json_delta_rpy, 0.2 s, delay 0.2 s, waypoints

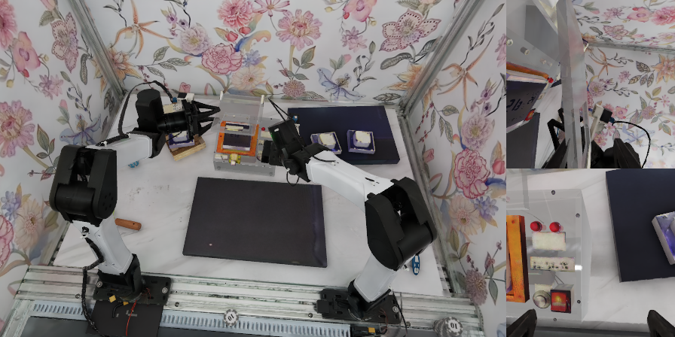R 398 -87 134, 68 8 -73, 0 -99 -11, 94. L 448 121 226, 41 -91 -10, 12 -5 99, 38. Camera -149 -29 865, 55 4 -83, 7 -100 1

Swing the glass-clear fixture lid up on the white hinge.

{"right": {"position": {"x": 3.2, "y": 25.3, "z": 10.0}, "rotation": {"roll": 0.1, "pitch": 0.0, "yaw": 0.0}}, "left": {"position": {"x": 29.9, "y": 2.2, "z": 70.0}, "rotation": {"roll": -3.9, "pitch": 5.5, "yaw": 0.3}}}
